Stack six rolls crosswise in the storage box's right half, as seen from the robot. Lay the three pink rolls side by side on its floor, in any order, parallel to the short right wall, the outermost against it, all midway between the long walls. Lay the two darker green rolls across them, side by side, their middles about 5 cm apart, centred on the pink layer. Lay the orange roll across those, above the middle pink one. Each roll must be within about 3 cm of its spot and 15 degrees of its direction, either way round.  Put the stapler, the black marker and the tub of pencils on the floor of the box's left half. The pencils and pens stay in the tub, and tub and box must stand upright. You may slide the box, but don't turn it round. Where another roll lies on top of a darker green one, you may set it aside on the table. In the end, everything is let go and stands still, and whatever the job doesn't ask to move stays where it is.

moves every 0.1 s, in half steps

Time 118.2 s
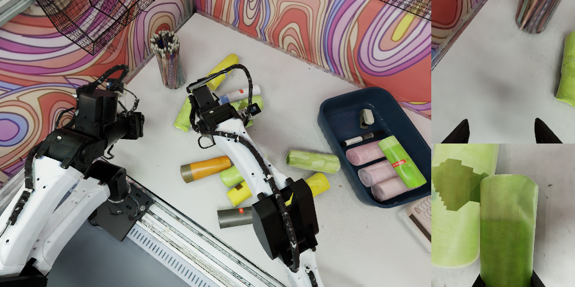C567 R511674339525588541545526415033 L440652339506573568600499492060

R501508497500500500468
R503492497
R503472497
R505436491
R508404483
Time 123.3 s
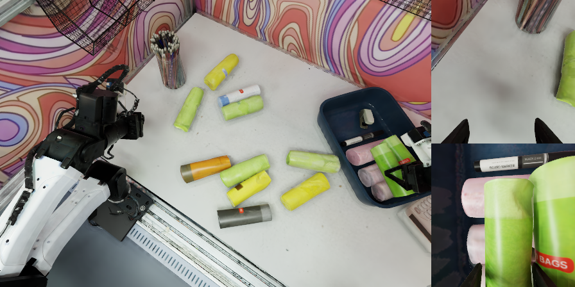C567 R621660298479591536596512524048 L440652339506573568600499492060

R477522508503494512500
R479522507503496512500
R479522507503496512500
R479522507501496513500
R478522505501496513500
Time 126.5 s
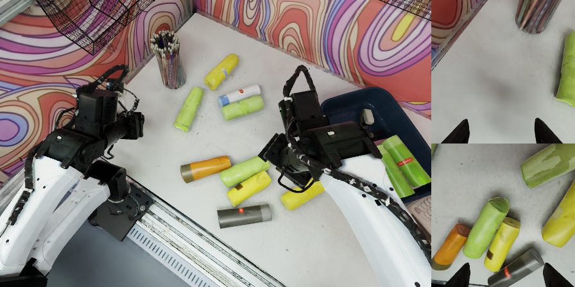C567 R535641298498598519575514436070 L440652339506573568600499492060

R373500506489586496500
R373502506492584497500
R375502505492582497500
R382506511495574498500
R390512518499564498500
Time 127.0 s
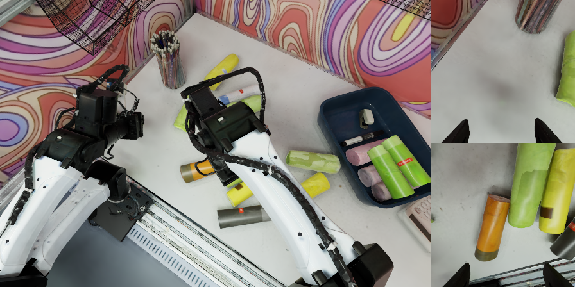C567 R501645302500599512545510411070 L440652339506573568600499492060

R423526523503548497500
R451538524505534498500
R493534514504522494500
R514526511503514492500
R521510513506510493500
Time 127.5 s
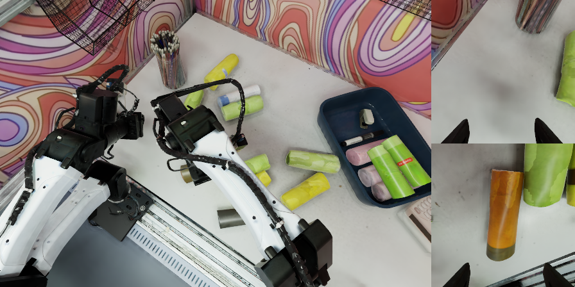C567 R490654303501600509533508406070 L440652339506573568600499492060

R519502513506508493500
R517496514506506495500
R517492514508506494500
R517492514508506494500
R519492513506506493500
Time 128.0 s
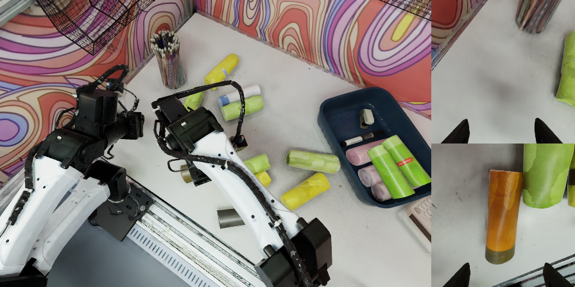C567 R490655303501600509532508406070 L440652339506573568600499492060

R518490512506506493500
R514490511506504495500
R512490508505504496500
R510490507
R506492504
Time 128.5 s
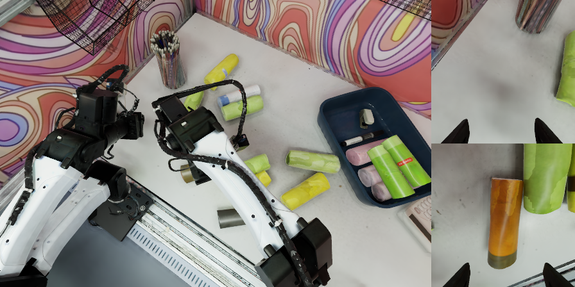C567 R492654304504599511531509405070 L440652339506573568600499492060

R503492503
R500494500
R499496498
hold
hold
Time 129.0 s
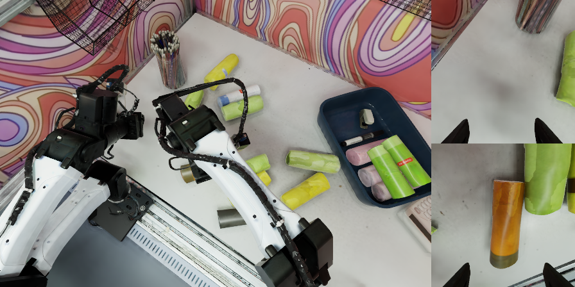C567 R492654304504599512530510405070 L440652339506573568600499492060

hold
R491518510503502503500
R486538522508506508500
R485568526508510508500
R488590527508512508500
R494588525507510506500
R496588521503506503500
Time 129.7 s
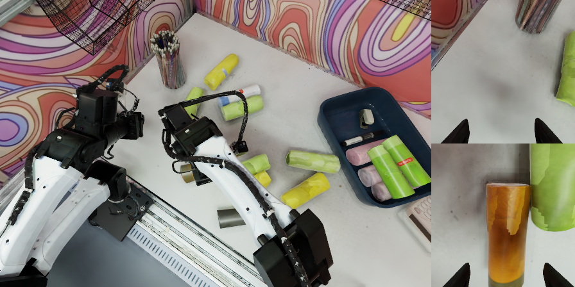C567 R492666306504599513525511404070 L440652339506573568600499492060

R498572514501504502500
R501564508497502499500
R503550501
R502538499
R501530497
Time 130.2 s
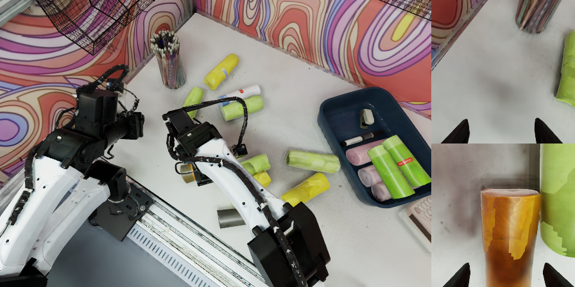C567 R493672307504599513524511404070 L440652339506573568600499492060

R501528497
R501524497
R500524500
R500522500497500499460
R500520500497500499460
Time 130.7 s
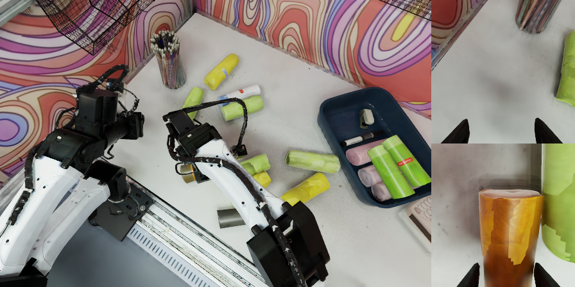C567 R493673307504599513524511404043 L440652339506573568600499492060

R501518497497500497460
R501514497497500499466
R503512497497500499467
R501510497497500499467
R503494497
R502480495
R505448491
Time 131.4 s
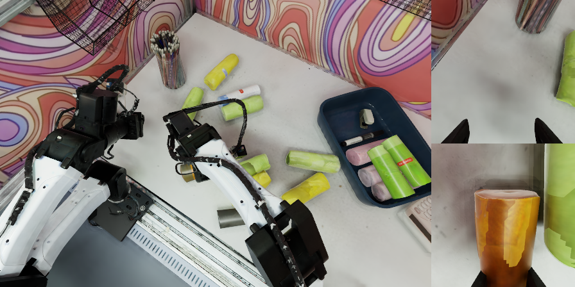C567 R493673307504599512524511404034 L440652339506573568600499492060

R508416488495500498490
R508386483
R509368481495500498490
R508384483497500499490
R505402487500500500490
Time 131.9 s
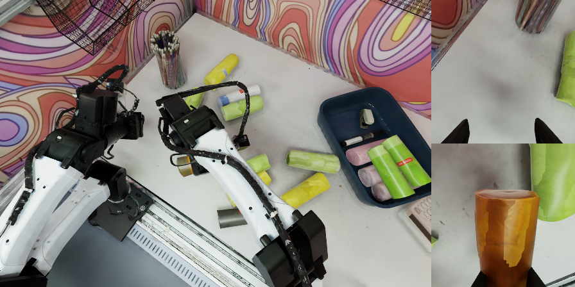C567 R492656307504599512524511404034 L440652339506573568600499492060

R507442486
R508468483
R505480487
R501478493
R500476496
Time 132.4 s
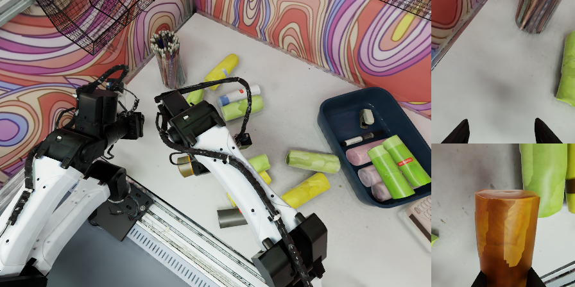C567 R493654306506599510524508403034 L440652339506573568600499492060

R499474498
R497476499
R497478499
R497484499
R500486500
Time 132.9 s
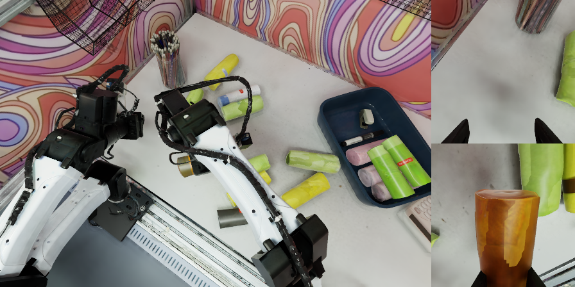C567 R494653305506599509524508403034 L440652339506573568600499492060

R500486500
R498486501
R498486501
R499486503
R499488503
R499490503
R500494500
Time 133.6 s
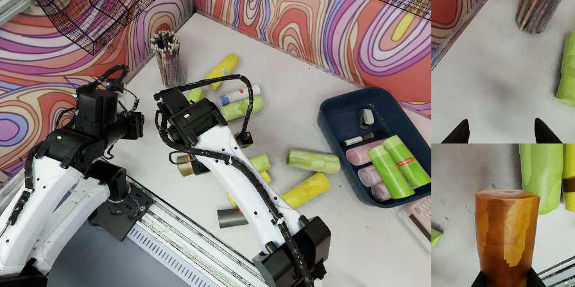C567 R493651306505599511524509403034 L440652339506573568600499492060

hold
hold
hold
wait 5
R522484505506500504490
R545464513515500509490
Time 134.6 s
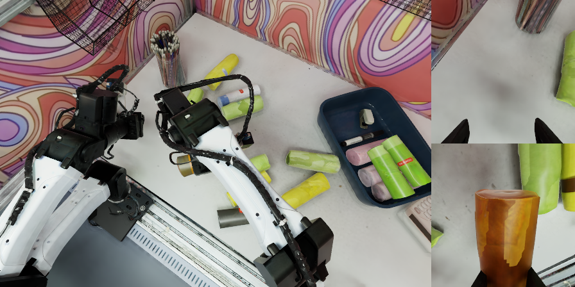C567 R495650305505599511524510403034 L440652339506573568600499492060

R596456510515498509490
R634450515516496506490
R654466512510490502490
R655484508506484499490
R649500501501478497490
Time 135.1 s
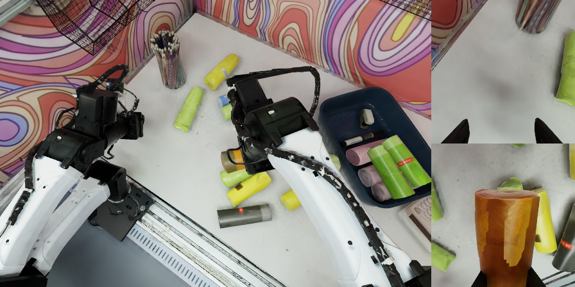C567 R526641303505599516521515403034 L440652339506573568600499492060

R646504498499474498490
R646502503500476500490
R646500503501478502490
R648502502502480504490
R647504500502480504490
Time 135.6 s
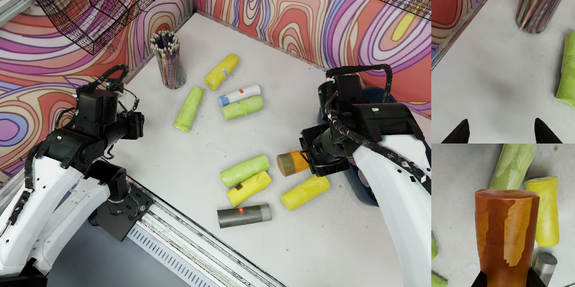C567 R560639301506599514524513404034 L440652339506573568600499492060

R647506500502480504490
R645508501502480504490
R645506506504480505490
R647506511504482505490
R650518512502484505490
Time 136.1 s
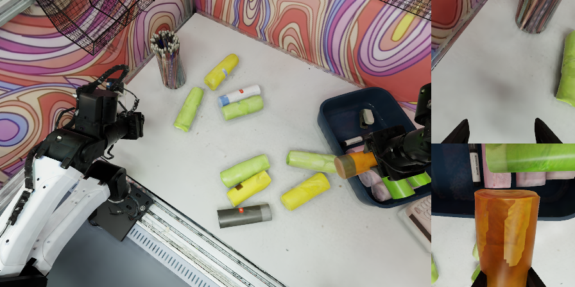C567 R594636298506598517525515404034 L440652339506573568600499492060

R651530509499484507490
R643540515502486505490
R634546521506488504490
R594566528506490504490
R560582537508492503490
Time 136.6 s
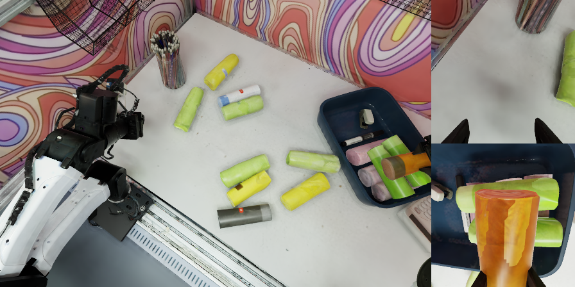C567 R622640298507598519524517404034 L440652339506573568600499492060

R523586536504492505490
R503586536504492505490
R497576528501494506490
R494566525501494506490
R495544524502494505490
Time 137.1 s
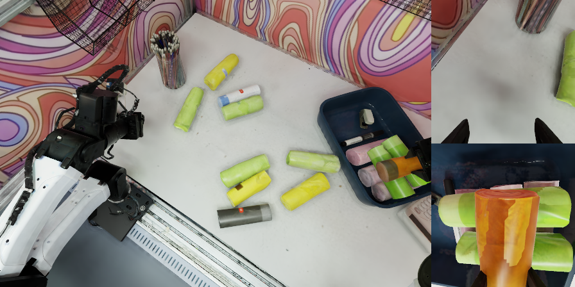C567 R624649299506598518525516404034 L440652339506573568600499492060

R496530521504494505490
R496528521502494505490
R496528519502494504490
R496528519502494504490
R496528519502494504490
R496528519502494505490
R496528519502494505490
R496526519502494504490
R497520517
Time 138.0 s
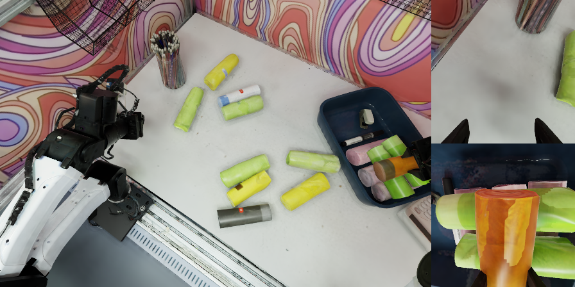C567 R624651300504598518526517405034 L440652339506573568600499492060

R497512512
R499508512
R499508507
R500508504
R500508504
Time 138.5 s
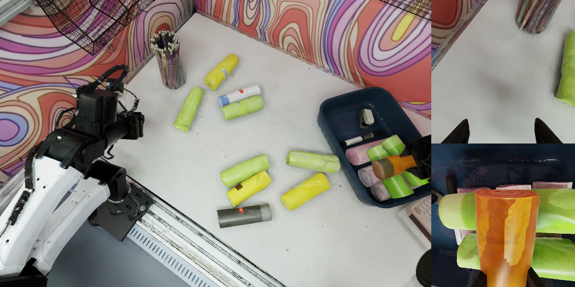C567 R623651301504598519527518405034 L440652339506573568600499492060

R499506503
R501506502
R501506502
R500506500500502500523 L522464540525504493532
R500504500500502500523 L543426582552506484532
R499506498500502500520 L563410612572510481517
R498498490 L573412625580512484500
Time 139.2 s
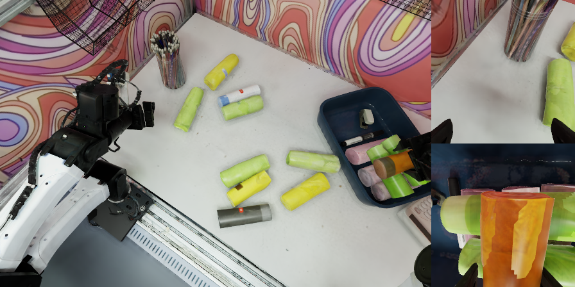C567 R623654303503598520528519406055 L446645349513558580599495487091

R500466485 L576418626582514488500
R501440487 L573408625585516489500
R498392477502500495500 L560418615571512488500
R497356464505498491500 L550430603561510488500
R488344459514486467500 L534456572539508494500
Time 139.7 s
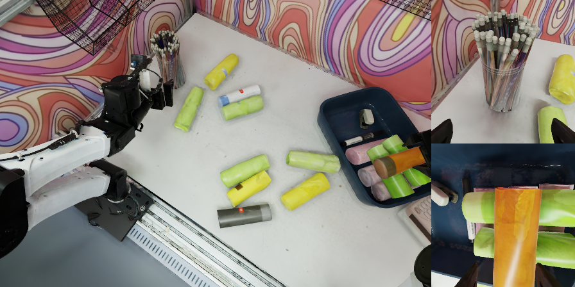C567 R623643303505597523529520406055 L458645369521536591598499478091

R482336460524472446500 L519480546521506497500
R458358449528456426500 L507472525516502497500
R443382460533444411500 L503480516510502498500
R429424459532438414500 L504478509508502499500
R431444463535436417500 L502480510507502497500
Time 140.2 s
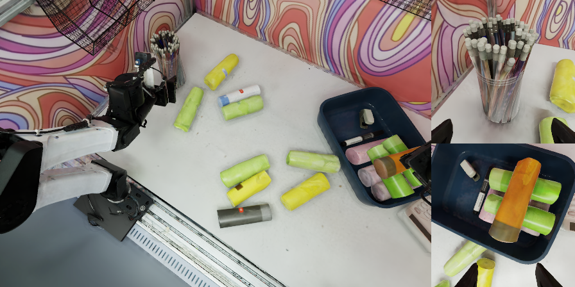C567 R606628290527587541563516424055 L459645372522532592597500477091

R440460459535440425500 L502480510506502499500
R440468454536442434500 L502480510506502499500
R460484463525458452500 L503480507506500499500
R473502473515472469500 L503482507505500498500
R493494494510484483500 L503484507
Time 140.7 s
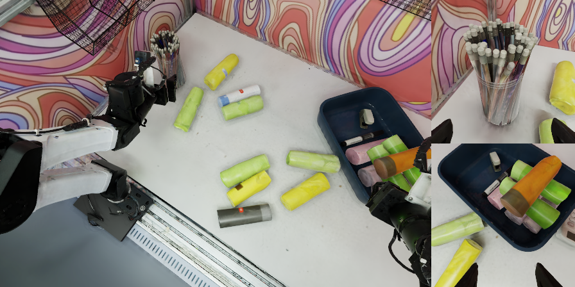C567 R593632278533574558585503448055 L459644372522531592597500477091

R501488502508492488500 L502488505
R505474506510496489500 L502492504
R505470506511498491500
R504474505510498493500
R503476503508498494500
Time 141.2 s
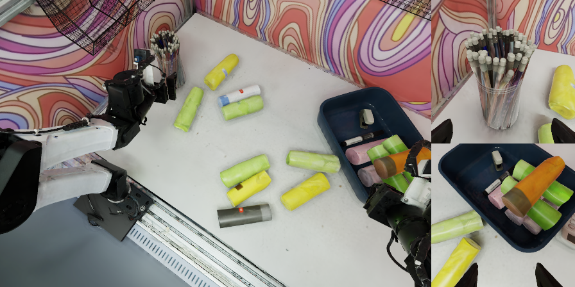C567 R593632279533573560587501450055 L459643373522529593597499477091

R503478503508500494500
R503484501505500496500
R503492501
hold
hold
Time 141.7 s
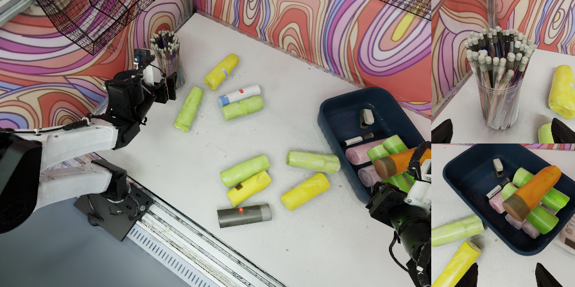C567 R593630279534571562587501451055 L459643373522529593597499477091

hold
L500494515505500498500
L502488530509500496500
L506494552510500498500
L511494565510502498500
L516502570508504499500
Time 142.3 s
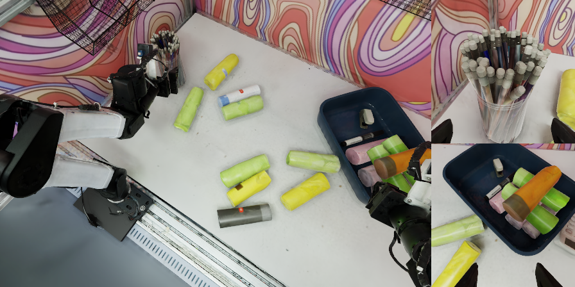C567 R593630279534571562587501451055 L460646381521529593598500478091

L516506565505504498500
L518508560504504498500
L517510558
L513510544500502500500
L508512532
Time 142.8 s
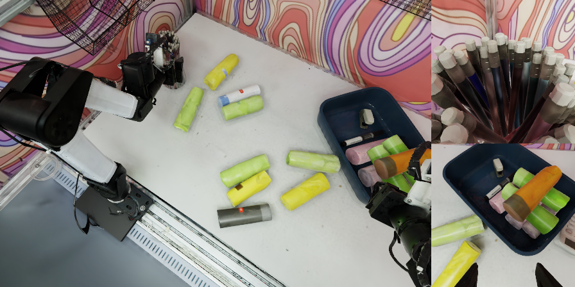C567 R593630279534571562587501451055 L463649393522529593597499477091

L504506514
L501508506
L500506500
L500504500
L500504500
L500504500
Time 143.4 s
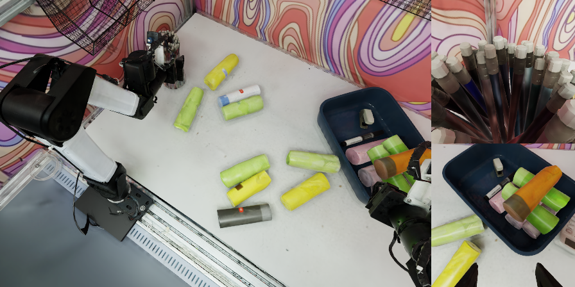C567 R593630279534571562587500451055 L463649394523529593597499477091

L500504500498500501460
L500504500498500501460
L500502500498500501460
L500502500498500501460
L500488500500500500460
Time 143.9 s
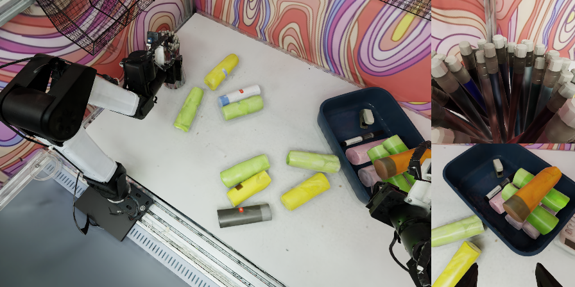C567 R593630279534571562587500451055 L463649395523529593597499476079

L499474498502500499490
L502454495
L504436489
L516426482502498499490
L529414481506496499490
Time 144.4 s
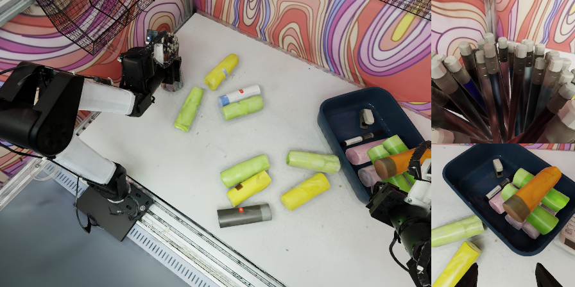C567 R593630279535571562587500451055 L463648392522536591597501476079

L537408486514498496490
L538410492516498493490
L521422502517496490490
L508428508519494489490
L502428510520494487490
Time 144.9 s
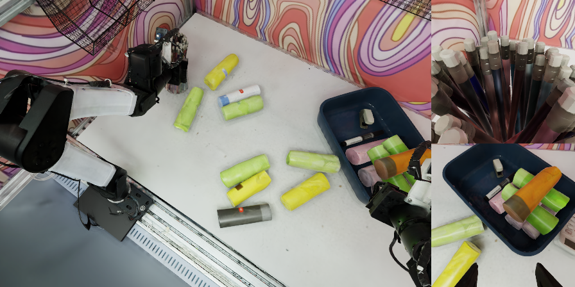C567 R593630279534571562587500451055 L468646388523540589596503474079

L503424512522494486490
L504422514522494486490
L504420514524494485490
L504426514523496488490
L507444510517498490490
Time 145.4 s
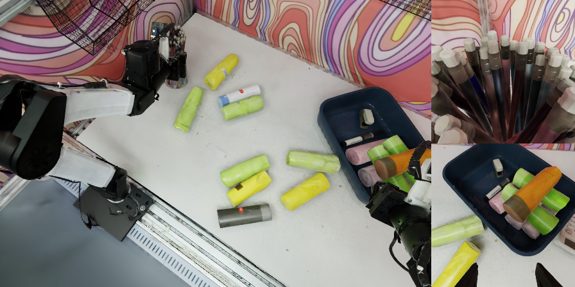C567 R593630279534571562587500451055 L468639390522534592597501476079

L505466506512498492490
L503486503505500496490
hold
hold
hold
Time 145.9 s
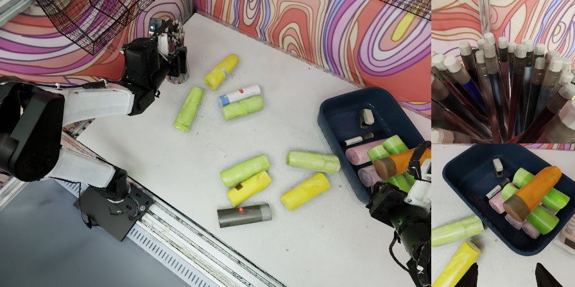C567 R593630279534571562587500451055 L469636390522530593597500477079

hold
L500488500502500499490
L502474499
L508454494502502499490
L516444491498504501490
L545452478494510505490
L569472469486516508490
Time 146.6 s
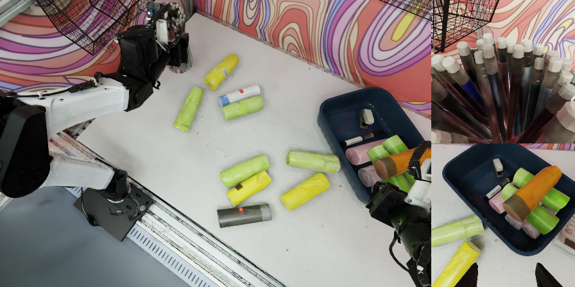C567 R593630279534571562587500451055 L474622389526523594596498474079

L593494458483522510490
L601504453482524513490
L605502451485524511490
L609496454487524510490
L611498459489522509490
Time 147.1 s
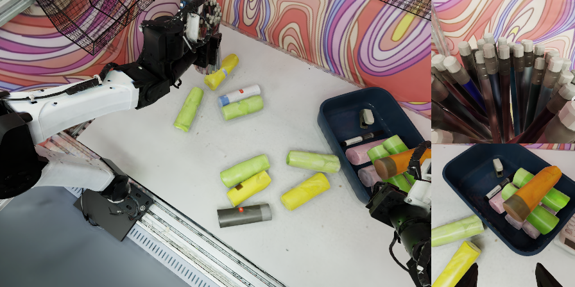C567 R593630279534571562587500451055 L497613379544524586589498455079

L614506462490524511490
L616520461489524514490
L616526459489524514490
L619528458490526513490
L619526458492526512490
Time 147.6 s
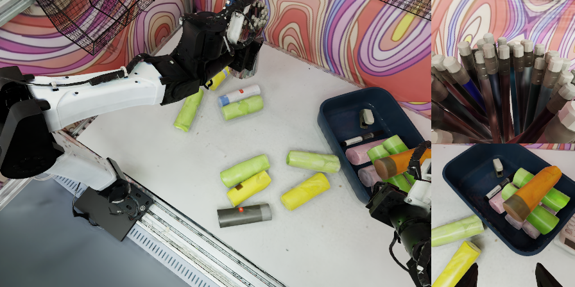C567 R593630279534571562587500451055 L523608370560524576579498439079

L621528457492528512490
L625528455493530514490
L626532455493530514490
L629538451493532514490
L628544449494534516490
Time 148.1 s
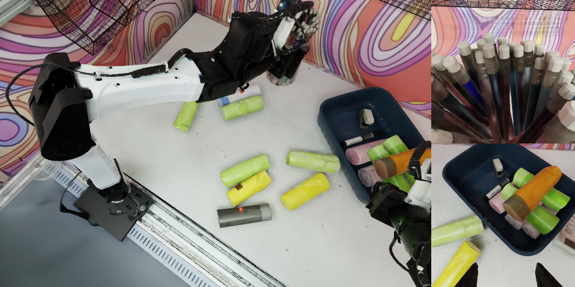C567 R593630279534571562587500451055 L548606361573524564566497425079

L628548447497534517490
L626554448497534517490
L628556447497534517490
L625564446497534517490
L625570446497536519490
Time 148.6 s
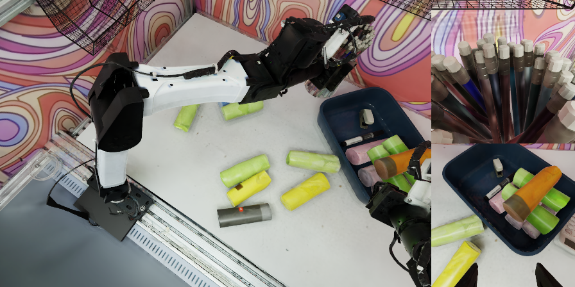C567 R593630279534571562587500451055 L574608352584525548550497414079

L622578445497536519490
L622582444498536521490
L612582448497532519490
L603580450499530518490
L576568464500522515490
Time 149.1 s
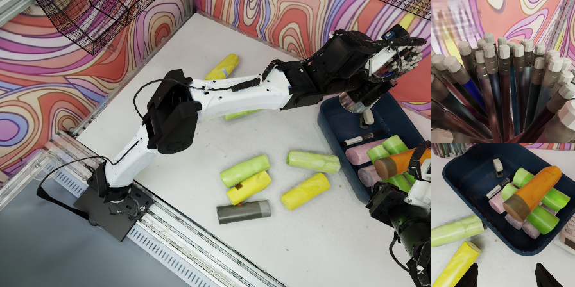C567 R593630279534571562587500451055 L598613343591525532534498406079

L553556476501516513490
L527550486499510513490
L511544491499506513490
L504546494499506513490
L503548497499504513490
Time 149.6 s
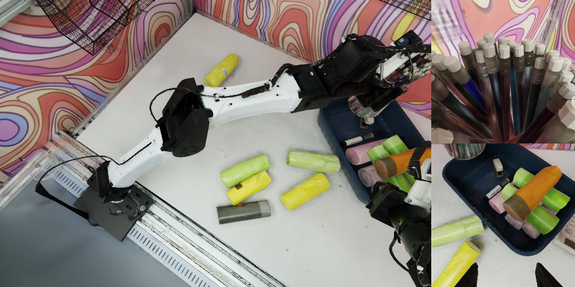C567 R593630279534571562587500451055 L603614341593525529530498405079

L503546497499504513490
L505546496499504513490
L503544497499504512490
L503536497500504509490
L501522497501502506490
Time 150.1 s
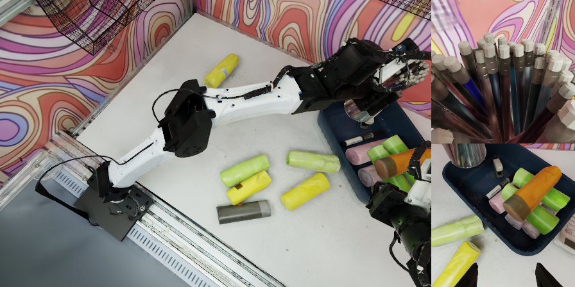C567 R593630279534571562587500451055 L603619341592530527528499404079

L499508498
hold
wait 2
L503498501502500495490
L505498502502500490490
L506524504501500488490
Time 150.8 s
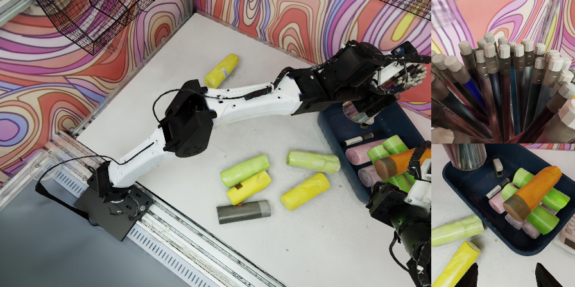C567 R593630279534571562587500451055 L604621341592530527528500404079

L505544502501500488490
L504562500502500490490
L504562500502500490490
L505552502502500490490
L506554504502500490490
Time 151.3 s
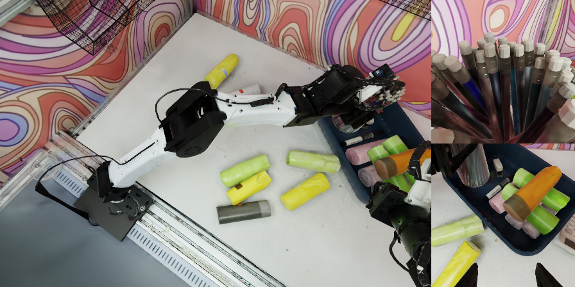C567 R593630279534571562587500451055 L603637340591531527528500404079

L505554502501500493490
L504556500
L504548498
L502540499500500496490
L500528500
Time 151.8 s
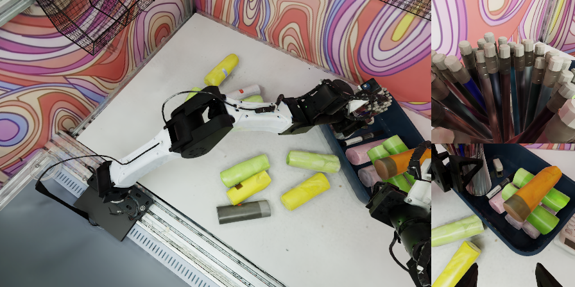C567 R593630279534571562587500451055 L603648340591532526528500404079

L500518500500500496490
L502510499
L502510499
L500510500
L500510500
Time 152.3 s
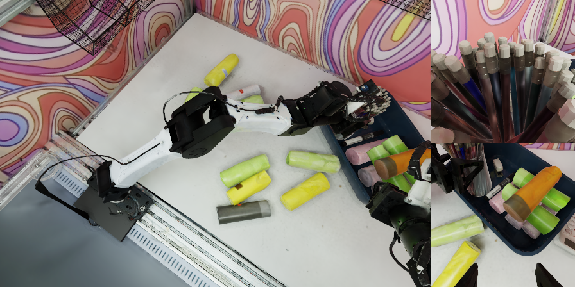C567 R593630279534571562587500451055 L603649340591531527528500404079

L500510500
L500510500
L500510500
L499510498
L497510499
